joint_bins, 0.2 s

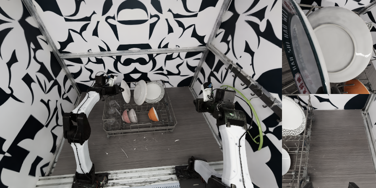R joints -16 58 80 -60 -13 -9, 276 -345 341, 80 0 -60, -1 -100 -1, 35. L joints -7 116 105 -27 41 -19, 520 111 231, 46 -74 -49, -37 -66 65, 4. Camera -125 10 862, 68 -5 -73, -8 -100 -1

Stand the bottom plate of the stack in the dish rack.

128 128 128 128 128 128 101 125 131 130 124 122 135 0
